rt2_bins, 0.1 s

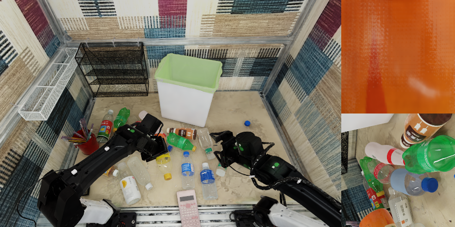R 242 -126 214, 68 49 -54, -49 -24 -84, 87. L 232 96 161, 17 -38 -91, 23 -88 41, 53. Camera -119 49 868, 63 0 -78, -2 -100 -2

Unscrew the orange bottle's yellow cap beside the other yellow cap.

0 123 137 129 138 130 134 15 131 129 126 123 132 141 128
